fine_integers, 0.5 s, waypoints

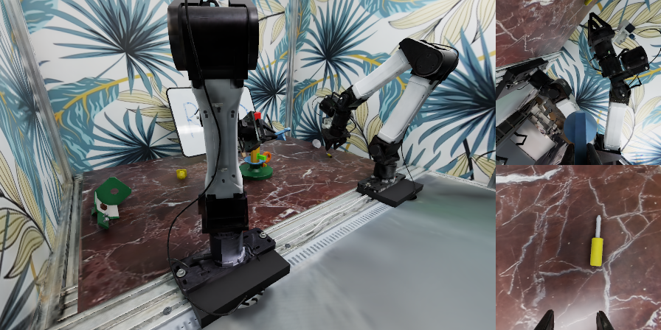R 260 -373 65, 36 -30 -88, -47 -88 11, 31. L 193 29 190, -7 -97 -24, 65 -23 73, 8. Camera -301 462 349, 77 -53 -36, -57 -82 0
25976,-37266,6491,27747,-6504,6397,3113,19296,2851,18963,17538,5935,-5558,774

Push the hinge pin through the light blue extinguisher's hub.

26315,-39935,5891,27511,-7808,7042,3160,19307,2846,18992,17545,5960,-5600,0
